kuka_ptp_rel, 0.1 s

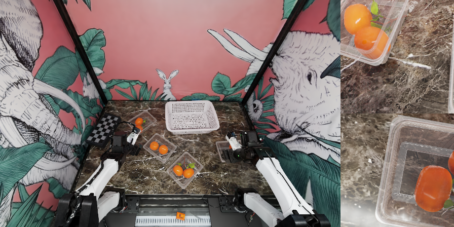R joints 1 55 42 -53 -7 -13, 220 -278 127, 40 13 -91, 25 -97 -3, 80. L joints -3 61 27 -8 5 25, 307 261 112, 73 -16 -66, -41 -88 -24, 80. Camera -122 61 882, 64 -1 -77, 0 -100 1

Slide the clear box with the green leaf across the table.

R: PTP_REL {A1 0.81, A2 1.44, A3 0.66, A4 -0.14, A5 -0.65, A6 -3.11}
R: GRIP(79.6)
L: PTP_REL {A1 -1.12, A2 -0.65, A3 0.78, A4 -2.49, A5 0.14, A6 1.05}
